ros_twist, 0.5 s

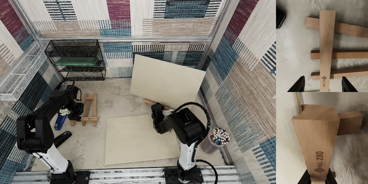R 429 -211 53, 90 -14 -40, -38 17 -91, 22. L 338 307 89, 7 -1 -100, 100 -3 7, 55. Camera -114 -63 879, 63 -1 -78, -2 -100 -1

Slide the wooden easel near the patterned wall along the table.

right_twist: {linear: {x: 0.003, y: 0.084, z: -0.002}, angular: {x: 0.01, y: 0.02, z: 0.20}}
right_gripper: {position: 0.000}
left_twist: {linear: {x: 0.000, y: -0.001, z: 0.000}, angular: {x: 0.00, y: 0.00, z: 0.00}}
left_gripper: {position: 0.055}
